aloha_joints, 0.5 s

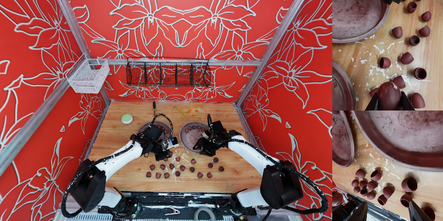R joints 18 85 58 -46 -30 39, 263 -130 106, 7 55 -83, -27 -79 -55, 51. L joints -34 84 57 -35 28 33, 232 44 120, 7 -62 -78, -97 -23 10, 29. Camera -92 60 861, 66 0 -75, 1 -100 1
[-0.592, 1.468, 0.995, -0.619, 0.485, 0.569, 0.30, 0.310, 1.487, 1.013, -0.804, -0.526, 0.676, 0.53]

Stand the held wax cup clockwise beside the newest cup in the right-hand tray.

[-0.614, 1.718, 1.167, -0.578, 0.736, 0.688, 0.24, 0.354, 1.359, 0.797, -0.451, -0.784, 0.883, 0.54]
